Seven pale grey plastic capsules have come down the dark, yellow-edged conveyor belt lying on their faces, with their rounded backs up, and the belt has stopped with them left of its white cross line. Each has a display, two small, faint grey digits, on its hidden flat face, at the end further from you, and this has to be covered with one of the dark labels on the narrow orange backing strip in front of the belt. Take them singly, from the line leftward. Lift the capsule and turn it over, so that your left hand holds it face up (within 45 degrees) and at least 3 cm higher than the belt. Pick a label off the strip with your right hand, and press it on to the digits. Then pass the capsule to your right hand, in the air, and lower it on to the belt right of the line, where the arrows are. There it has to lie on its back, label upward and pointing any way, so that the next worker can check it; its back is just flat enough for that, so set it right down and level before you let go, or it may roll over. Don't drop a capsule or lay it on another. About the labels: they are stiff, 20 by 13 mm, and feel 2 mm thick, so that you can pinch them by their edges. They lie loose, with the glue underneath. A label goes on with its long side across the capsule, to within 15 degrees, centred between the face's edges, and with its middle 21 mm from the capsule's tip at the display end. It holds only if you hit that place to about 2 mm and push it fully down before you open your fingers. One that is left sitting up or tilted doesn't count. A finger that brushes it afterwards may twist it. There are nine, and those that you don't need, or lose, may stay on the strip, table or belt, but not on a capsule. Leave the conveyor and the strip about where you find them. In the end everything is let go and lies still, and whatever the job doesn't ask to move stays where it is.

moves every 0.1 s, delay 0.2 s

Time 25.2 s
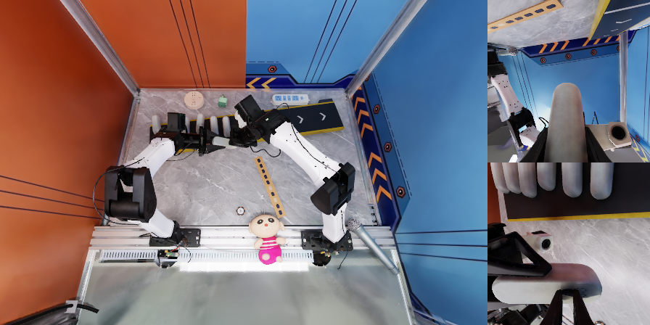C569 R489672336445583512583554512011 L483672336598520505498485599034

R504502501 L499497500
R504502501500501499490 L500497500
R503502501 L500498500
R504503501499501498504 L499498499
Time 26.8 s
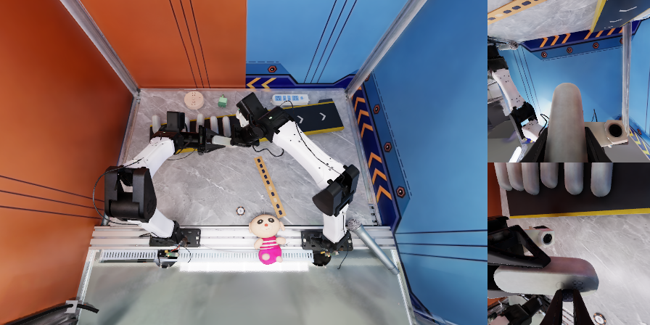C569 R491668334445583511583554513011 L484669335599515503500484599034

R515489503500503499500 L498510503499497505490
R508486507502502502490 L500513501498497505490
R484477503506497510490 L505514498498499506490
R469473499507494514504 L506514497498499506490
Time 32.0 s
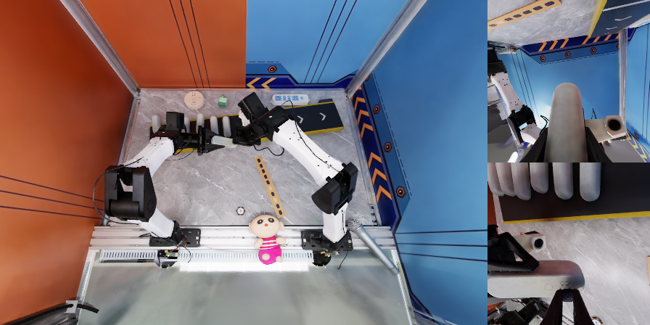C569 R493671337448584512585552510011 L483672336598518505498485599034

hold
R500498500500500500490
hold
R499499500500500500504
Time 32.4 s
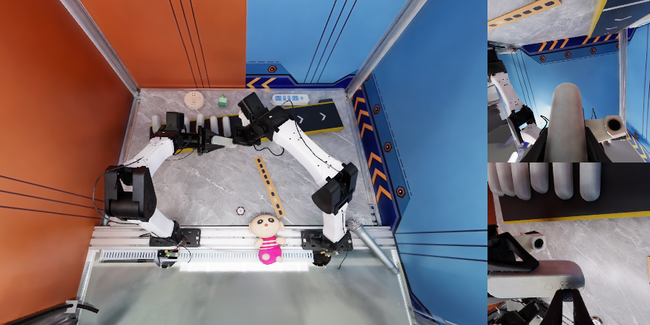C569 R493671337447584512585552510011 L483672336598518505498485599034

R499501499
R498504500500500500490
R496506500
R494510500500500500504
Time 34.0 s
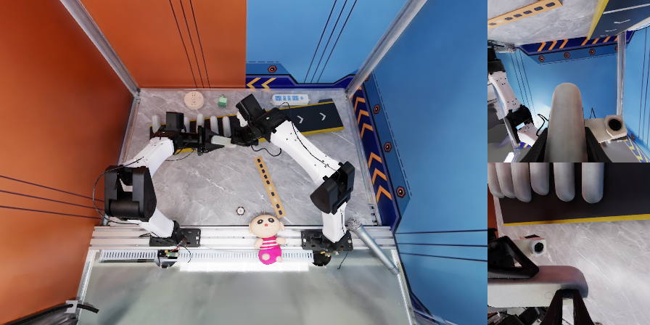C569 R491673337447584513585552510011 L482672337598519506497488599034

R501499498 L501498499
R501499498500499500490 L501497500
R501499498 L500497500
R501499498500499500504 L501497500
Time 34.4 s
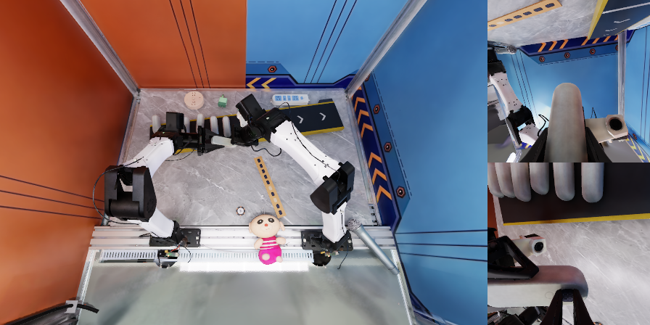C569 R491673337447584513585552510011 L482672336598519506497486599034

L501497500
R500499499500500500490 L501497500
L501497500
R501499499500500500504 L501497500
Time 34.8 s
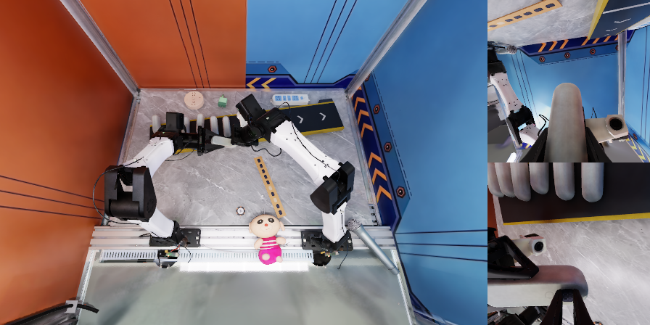C569 R491674337447584513585552510011 L482672336598519505497486599034

L501498500
R501500499500500499490 L500498500
L500498500
R501500499500500499504 L500498500
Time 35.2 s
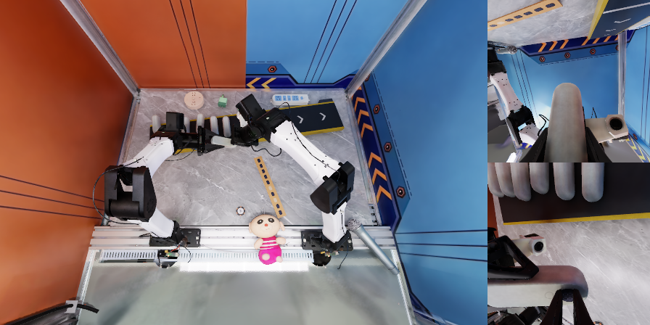C569 R491673337447584513585552510011 L482672336598519505497486599034

R501500499500500499528 L500498500
R501500499500500499527 L500498501
R501499499500500500518
L500498500
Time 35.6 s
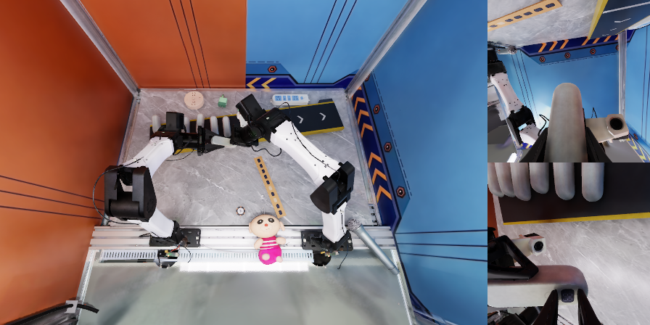C569 R491674337447584512585552509036 L482672336598519505497486599034

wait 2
R501497499
R503495499
R507488498
R512481496
R513479496502498500500
R511477498505496501500
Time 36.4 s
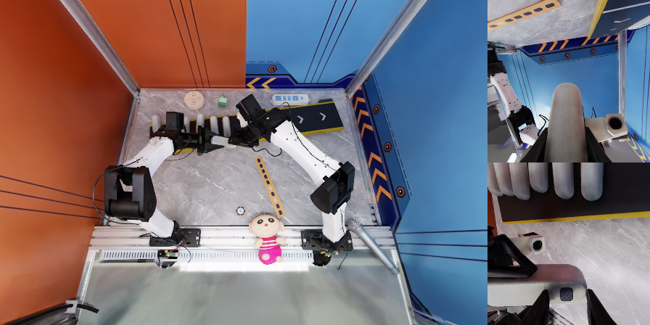C569 R492674336448585511585551509036 L482671336598519505497486599034

R507477500514487503500 L500502500
R505479503522478504500 L500503500
R503483504532466505515 L500503500
R500485507540457507515 L500503500
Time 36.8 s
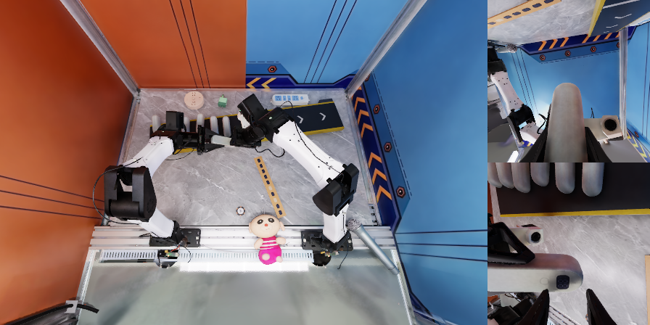C569 R494671334448584511584549522036 L482671336598518505498485599034

R495486509546451508508 L499504500
R491483510550447509500 L499504500
R487480510553445510500 L500504499
R485479509553444511500 L500503499
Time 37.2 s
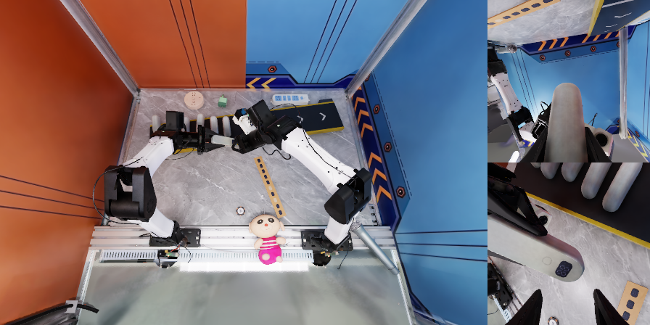C569 R496673334439578513562537569051 L483670337598518505498484599034

R487479507549449511500 L500503499
R488479505544454510500 L499503499
R491482503532466508500 L499503500
R493486501522476507500 L499502500
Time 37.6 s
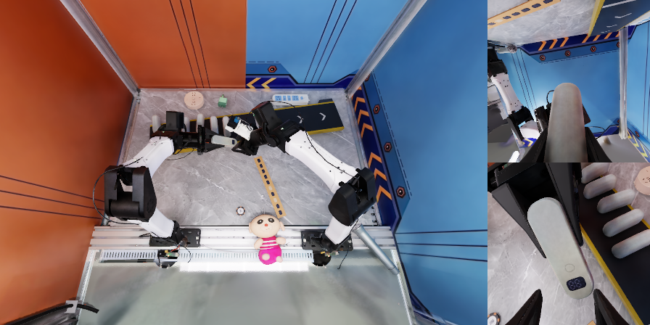C569 R493671336427568511517502599051 L483671336598518505498485599034

R495490501513486505500
R497492503507492505500
R498494504504496504500
R499495504502498504500
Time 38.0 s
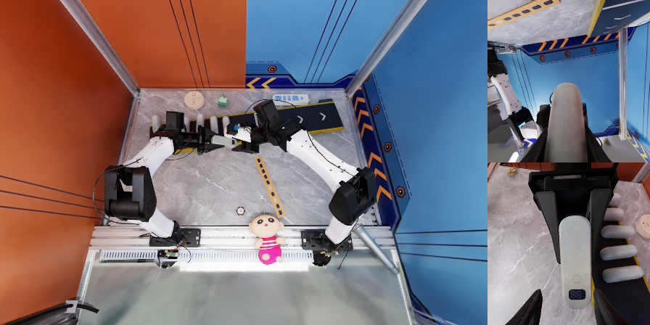C569 R491669335423564507497486599051 L482671336598518505498485599034

R500495504501499503500
R500497504
R500498502
hold
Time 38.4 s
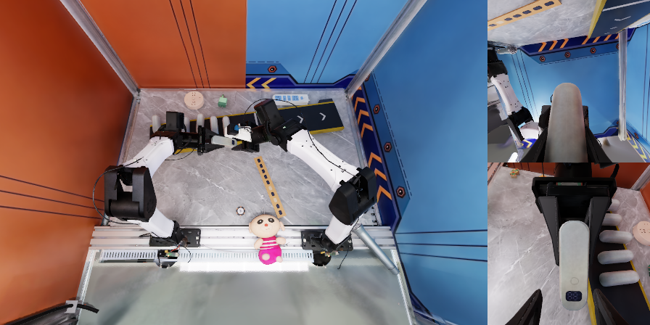C569 R491668336422562507496484599051 L482671336598519505498486599034

hold
hold
hold
R499502503
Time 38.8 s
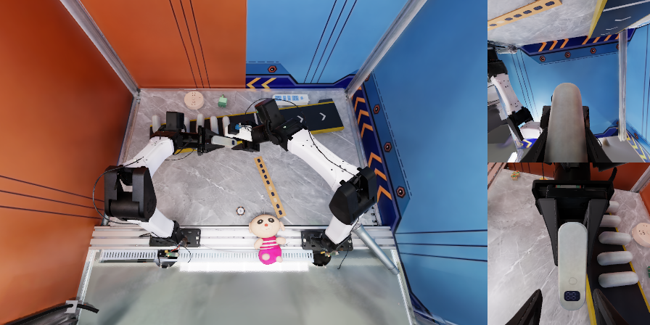C569 R491668336421561507496484599051 L482671336598519505498486599034

R498503504
R493511506
R488518507
R486522507
R486522506
R489514502
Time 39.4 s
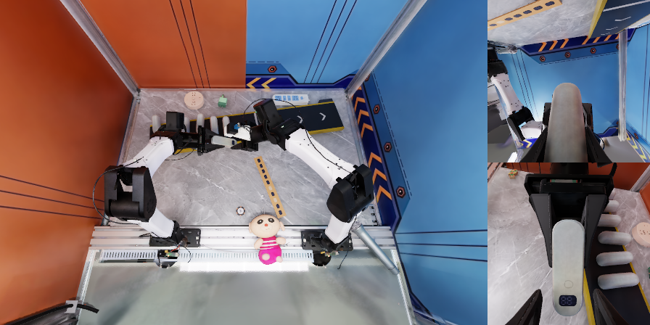C569 R489672339421561507496484599051 L482671336598519505498486599034

R492508500
R496506499
R498506499
R498507498
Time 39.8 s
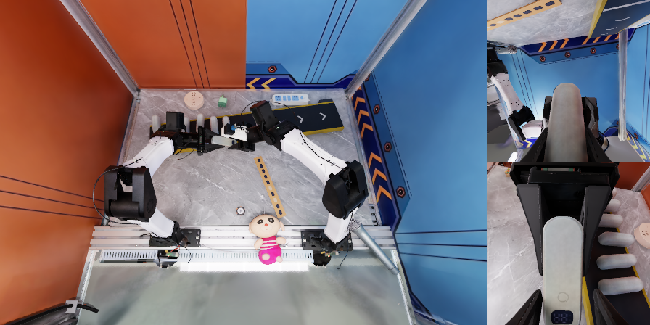C569 R487674340420560507496483598051 L482671336598519505498486599034

R499508498
R499508498499501498464
R500507499499501498464
R501506501499501499479
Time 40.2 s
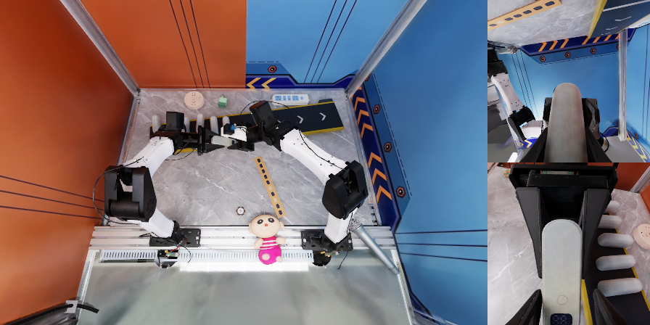C569 R486674339420560506495483599036 L482671337598519506497485599034

R502505502500502499481
R502505502500502499481
R502505502500501499481
R502503501 L501498499
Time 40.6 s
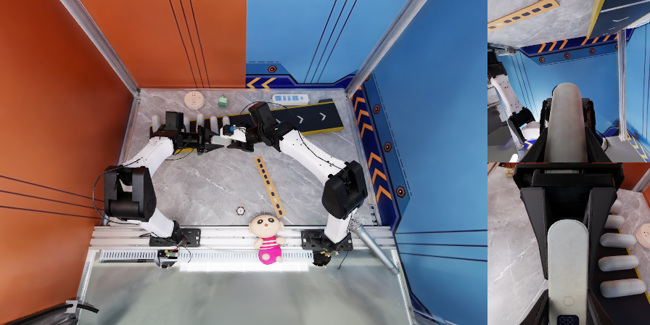C569 R486674339420560507496483599034 L482672337598520506497484599034

R502503501 L501498499
R502503500 L501498499
R502503500 L501498499
R502503501 L501498499
R502503501 L501498499
R501503500 L501498499
R501503500 L501498499
R501502500 L501498499
R501503500 L501498499
R501502500 L501498499
R501502500 L501498499
R501502500 L501498499
R501502499 L501499499499500499518
R501502500 L501499499499500499518
R508502500 L501499499500500499515
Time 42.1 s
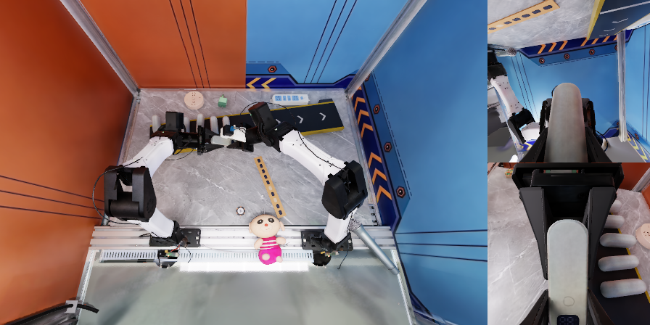C569 R486676339422562508497484599034 L483671336598518505498487599043

R510490497500498503490 L498506504503498503500
R520478498503497506490 L496510506504497505500
R528472500504497508490 L496511505503497505500
R537465502504499509490 L497511505504497505500
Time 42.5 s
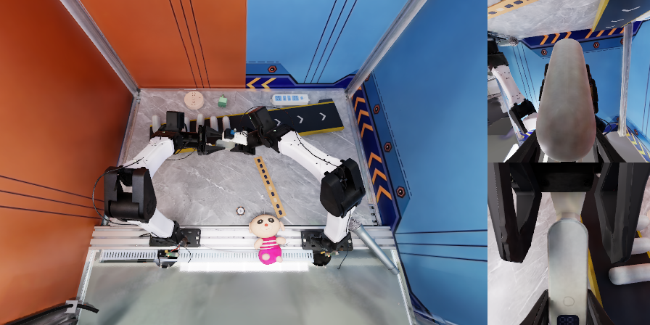C569 R491684339427568506498489599034 L483669335599514502499488599051

R540455502505500510490 L498510504503497506500
R550451508503507509490 L498508503512497511500
R560453513501513507490 L498505502520497517500
R570460518497521504490 L498502502535498527500
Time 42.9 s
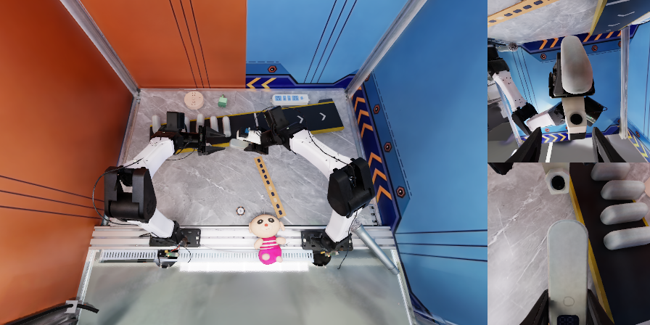C569 R508686343430570510506491599034 L483671336598519505498483599051

R575467521494527502490 L498500503546498535500
R577472522492531499490 L499502511554500543500
R578475523491533498490 L497506519557500547500
R579476525492534497490 L494515531557500551500
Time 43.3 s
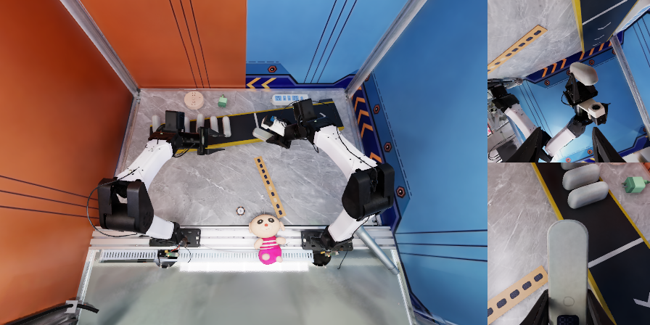C569 R534684351438575524534498594034 L483671336589542519507446584051

R579472530493535497490 L491518542557500553500
R579474534494535496490 L489518551556500555492
R579483535492535496490 L487514555556499556492
R579493533490536495490 L487513557554498557495
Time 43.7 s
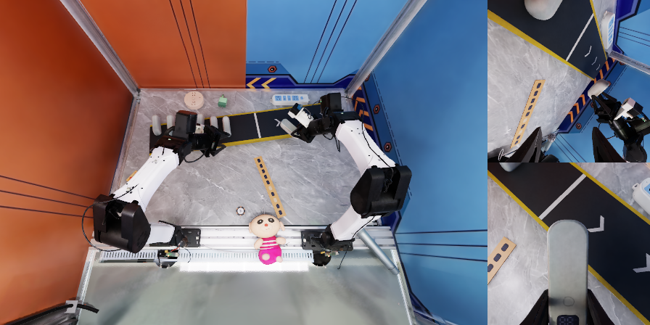C569 R566683361460585535570504571034 L484677344560565547550424542046

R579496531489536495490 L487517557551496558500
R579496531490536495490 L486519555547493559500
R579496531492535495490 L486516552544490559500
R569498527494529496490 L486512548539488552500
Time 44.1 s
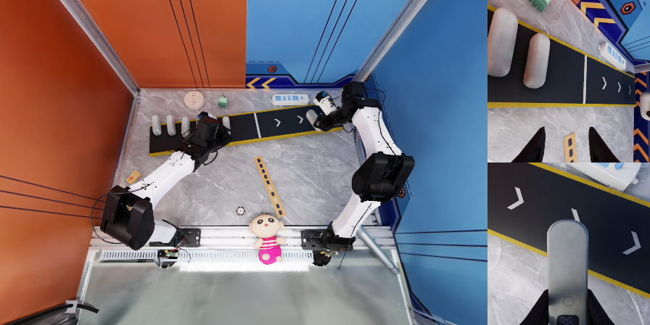C569 R590687370479592533590504544034 L483686355530564571584447512044

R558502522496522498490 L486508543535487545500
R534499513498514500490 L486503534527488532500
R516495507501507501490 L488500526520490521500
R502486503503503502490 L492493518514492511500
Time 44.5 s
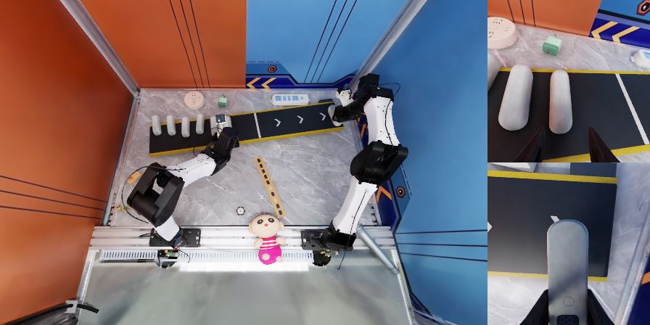C569 R613694378495596527598500518034 L481696366497546588600493507044

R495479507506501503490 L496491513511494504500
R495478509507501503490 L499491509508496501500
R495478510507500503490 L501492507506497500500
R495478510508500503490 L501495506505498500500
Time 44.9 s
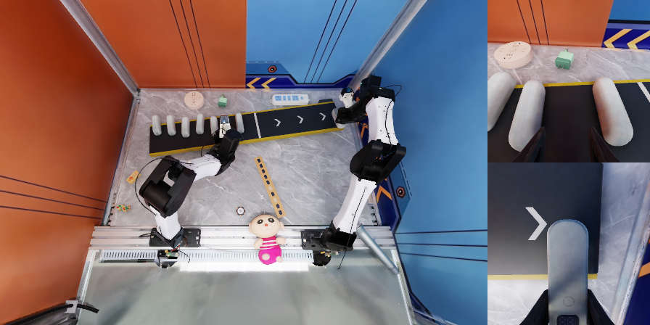C569 R614695377496597525599500516034 L479695369491539591599500510044

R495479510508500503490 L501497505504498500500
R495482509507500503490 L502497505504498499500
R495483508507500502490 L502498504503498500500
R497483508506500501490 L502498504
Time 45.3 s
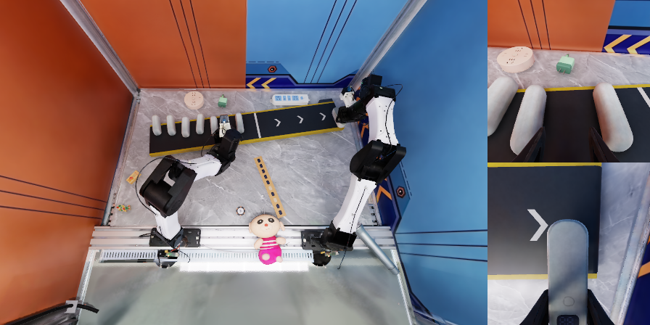C569 R613694378495596526599501516034 L478695369490538592599500511044

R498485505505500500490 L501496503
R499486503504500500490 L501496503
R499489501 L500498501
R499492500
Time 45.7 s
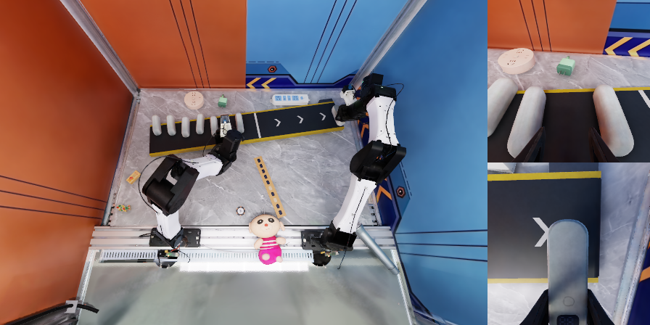C569 R613692379493595530599502516034 L479694370489536593599500512044

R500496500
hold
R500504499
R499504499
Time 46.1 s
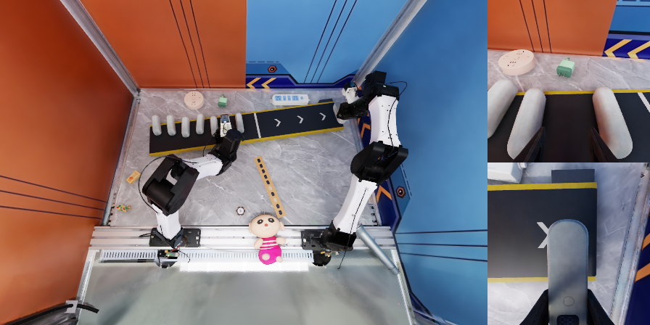C569 R613689380493594532599501516034 L479694370489535593599499512044

R500504499
R500504499
R500504499
R500504499
R500504499
R500504499
R500504499 L504501501
R500504499 L507501502
R500504499 L522501507
R500503499 L536502510
R500502500 L540504510
L537506507498498500500
